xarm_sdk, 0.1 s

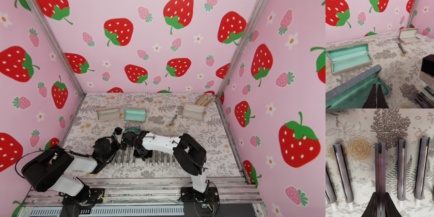R 202 1 49, 16 1 -99, -7 -100 -2, 14. L 304 99 119, 82 -55 -18, -56 -83 0, 3. Camera -148 -78 893, 65 -3 -76, -2 -100 3
right.set_servo_cartesian([201.5, 1.1, 48.7, -178.9, -9.1, -4.1])
right.set_gripper_position(122)
left.set_servo_cartesian([304.1, 99.1, 119.3, 179.4, -79.8, -33.1])
left.set_gripper_position(26)

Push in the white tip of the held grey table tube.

right.set_servo_cartesian([203.9, -3.2, 32.8, -179.9, -11.2, -1.9])
right.set_gripper_position(0)
left.set_servo_cartesian([303.0, 107.9, 116.8, 178.0, -79.3, -30.5])
left.set_gripper_position(29)
